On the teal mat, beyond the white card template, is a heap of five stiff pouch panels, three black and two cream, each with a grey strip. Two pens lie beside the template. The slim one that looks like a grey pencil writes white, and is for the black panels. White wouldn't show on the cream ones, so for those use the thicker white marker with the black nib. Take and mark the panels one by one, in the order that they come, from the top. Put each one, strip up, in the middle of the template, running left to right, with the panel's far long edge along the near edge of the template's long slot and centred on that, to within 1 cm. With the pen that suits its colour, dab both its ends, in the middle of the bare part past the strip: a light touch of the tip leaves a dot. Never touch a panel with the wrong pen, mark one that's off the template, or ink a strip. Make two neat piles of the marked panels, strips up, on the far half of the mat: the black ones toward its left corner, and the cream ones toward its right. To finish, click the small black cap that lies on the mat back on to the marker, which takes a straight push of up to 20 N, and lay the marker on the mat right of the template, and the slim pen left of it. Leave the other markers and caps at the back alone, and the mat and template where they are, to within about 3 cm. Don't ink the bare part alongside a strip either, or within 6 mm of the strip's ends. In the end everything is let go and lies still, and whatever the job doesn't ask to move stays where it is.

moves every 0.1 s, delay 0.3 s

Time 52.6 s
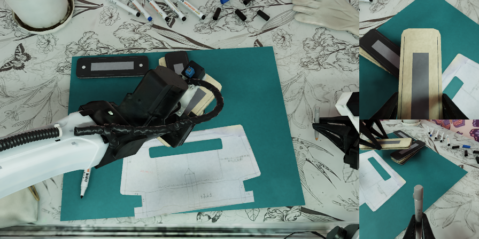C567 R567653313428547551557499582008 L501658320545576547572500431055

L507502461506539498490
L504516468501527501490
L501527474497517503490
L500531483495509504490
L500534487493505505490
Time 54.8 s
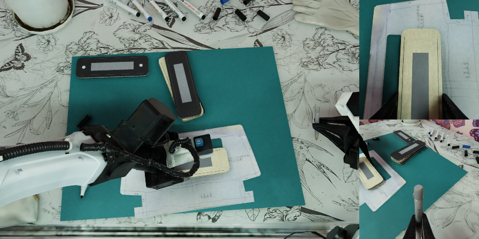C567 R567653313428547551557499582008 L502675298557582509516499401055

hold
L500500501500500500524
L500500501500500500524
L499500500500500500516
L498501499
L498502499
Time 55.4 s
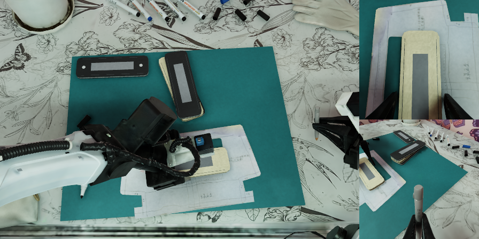C567 R567653313428547551557499582008 L502674298558581509516500401069

L498502499
L498502499
L498502499
L499490500501499499500
L500477502503498496500
L493469502501492497500
L485463503499487499500
L468471500492476505500
L453483497486467512500
L442495497481461516494
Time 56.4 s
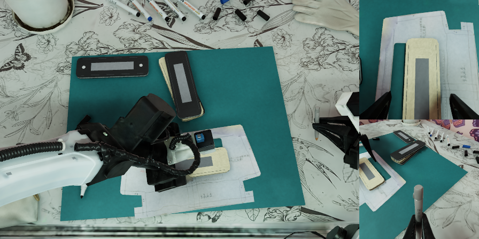C567 R567653313428547551557499582008 L503669299560579512518501402077

L436501497479457518494
L434505498479456519483
L436505498479456518486
L438503498481456518483
L440499499482456517490
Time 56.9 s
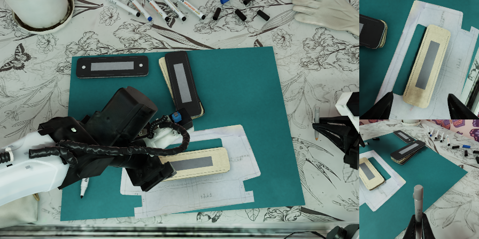C567 R567653313428547551557499582008 L489662298547587517551489415069

L442500500483458517487
L442502500483459517491
L443506501484463516490
L444511501485468516495
L453517499487477514500
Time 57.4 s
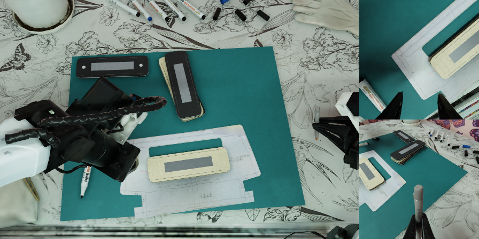C567 R567653313428547551557499582008 L470664297524597510587484454044

L462519497490484512500
L475515495492491510500
L482513494494495509500
L485509493495497508500
L486505494497498507500
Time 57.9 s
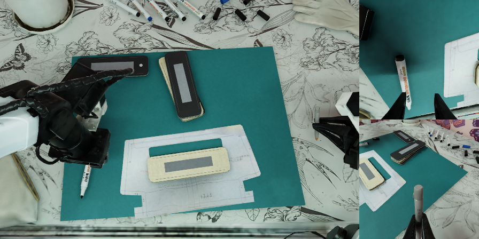C567 R567653313428547551557499582008 L455668298511599500598489487037

L487502495498498506500
L487501495498498506500
L487501495498498506500
L487501495498498506500
L489501496499498505500
L492501497499498504500
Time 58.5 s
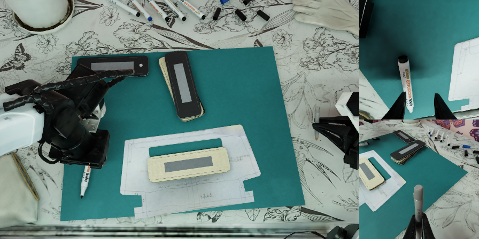C567 R567653313428547551557499582008 L454671298509600497599490488037

L495501497
L497501498
L499501498
hold
hold
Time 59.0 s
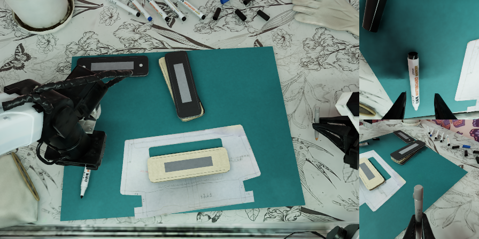C567 R567653313428547551557499582008 L452671297505600496599495490037

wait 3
L499505498498500501500
L497510496496501502500
L496515494494501503500
L495518492492501504500
L496515494494501503500
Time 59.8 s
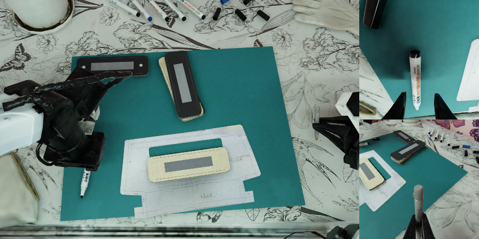C567 R567653313428547551557499582008 L451671296504600495599496491037

L497511496495500502500
L498506498
L499504499
L500503499
L500502499
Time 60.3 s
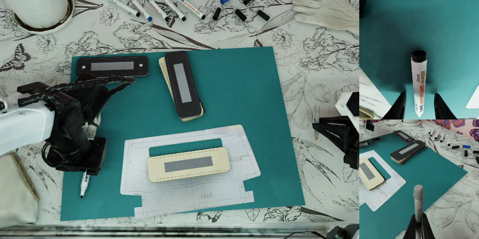C567 R567653313428547551557499582008 L450676294500599488600499491037

hold
hold
hold
hold
hold
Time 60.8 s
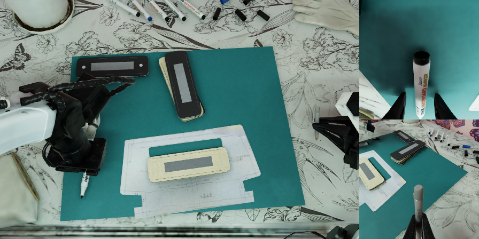C567 R567653313428547551557499582008 L449677294499599487600500491037

L501500500500501500463
L501500500500501500463
L500500501500501500486
L500500501500500500489
L500500501500500500489
L500500501501500500489
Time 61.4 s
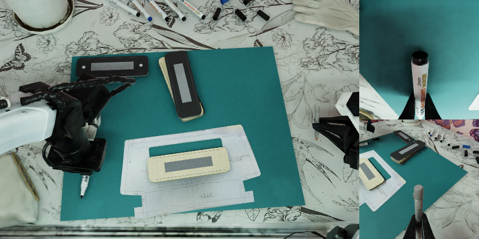C567 R567653313428547551557499582008 L450677294500599487600499491012

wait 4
L502490505504499498490
L504481509508499496490
L512467514515498494490
L520455518520498492490
L538449521525498491490
L554448522526499491490
L570454525528501490490
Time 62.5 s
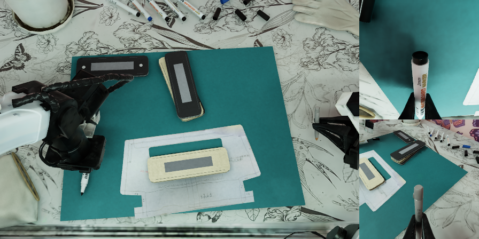C567 R567653313428547551557499582008 L451673296503600493600497491012

L577460527530501490490
L582465528533501488490
L586468529534501487490
L588472528534501486490
L590472528534501485490
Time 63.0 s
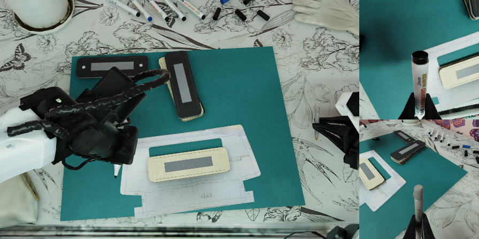C567 R567653313428547551557499582008 L473657301512597523598492481012

L589474525532502486490
L588476523531502486490
L578485518524502489490
L567493514518502492490
L545501510511501496490
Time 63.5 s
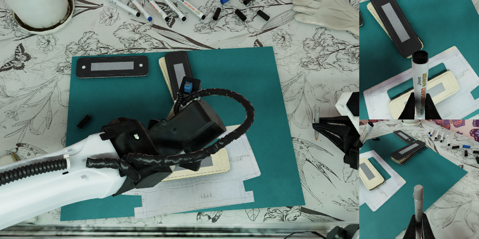C567 R567653313428547551557499582008 L505654307524582552595493468012

L529506507507500498490
L515504505505499499490
L511500504504499498490
L511494503504500496490
L512489503504500495490
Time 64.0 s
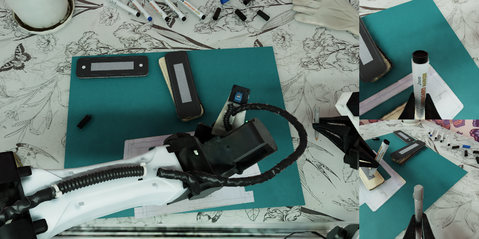C567 R567653313428547551557499582008 L523659310527574561593496464012

L512488503504500495490
L511489503504500496490
L511489503504500496490
L511489503504500496490
L510491502504500496490
L507494501503500497490
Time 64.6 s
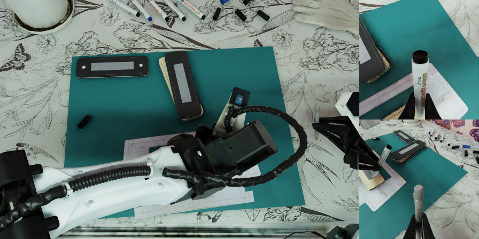C567 R567653313428547551557499582008 L523661310525575561593498464012

L503498501
L501499501
hold
hold
hold
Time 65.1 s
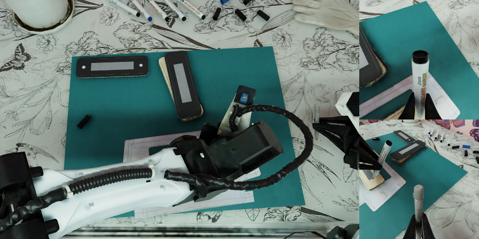C567 R567653313428547551557499582008 L526659311528571564593495464012

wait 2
L498510499499500502490
L496519498498500504490
L495525498497500506490
L495527498497500506490
L493524497497500506490
L492523496497501506490
L489526494495501507490
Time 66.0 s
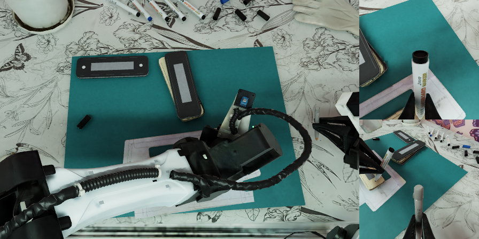C567 R567653313428547551557499582008 L525663311526573563593498464012

L487529492494501509490
L486529491494501509490
L486529490494501509490
L485530491494501509490
L485530491494501509490
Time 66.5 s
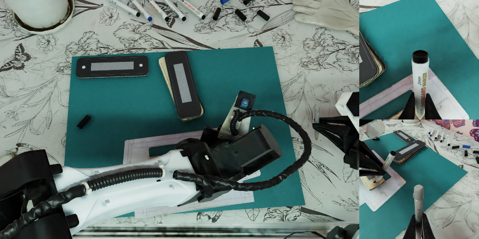C567 R567653313428547551557499582008 L526664311525573563593499464012

L485530490494501509490
L485530490494501509490
L492503495497500502490
L499477499501500495490
L497459500502500492490
L496442500504501488490
L481435499505501487490
L468440496505502487490
L450462493504502491490
L438480495503502493490
L434502495501501497490
L437515494500502498490
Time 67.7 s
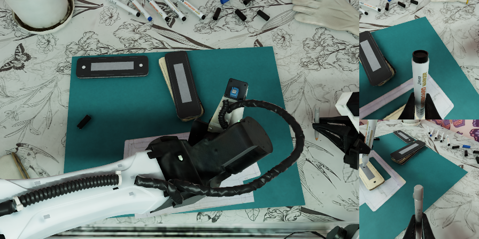C567 R567653313428547551557499582008 L520647309534566567592491463012

L455522494498502501490
L469526494497502502490
L487523495496502503490
L493523495495502503490
L497516497496501502490
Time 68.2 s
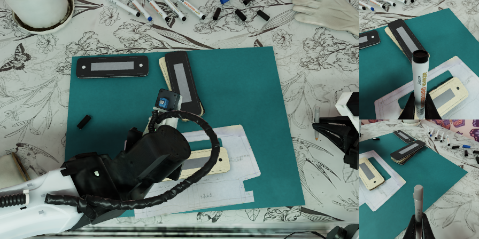C567 R567653313428547551557499582008 L494652307530567568593494465012

L497513497496501501490
L497506497
L497504497
L497503498
L497503498
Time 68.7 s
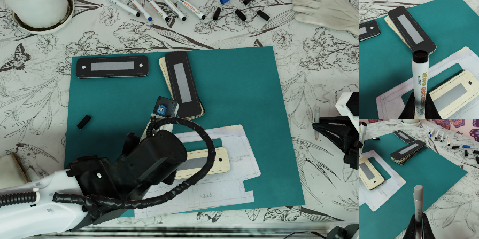C567 R567653313428547551557499582008 L492658306528570566593497464012

L497503498
L498502497
L499500498
L500497499
L501496501
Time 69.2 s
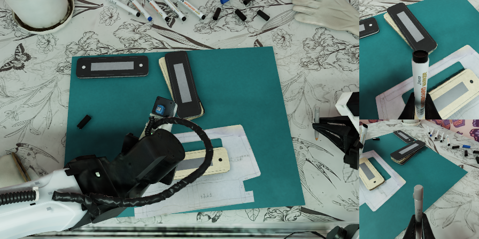C567 R567653313428547551557499582008 L491659306528571565593496464012

L501495501
L500496501
L500497501
hold
hold
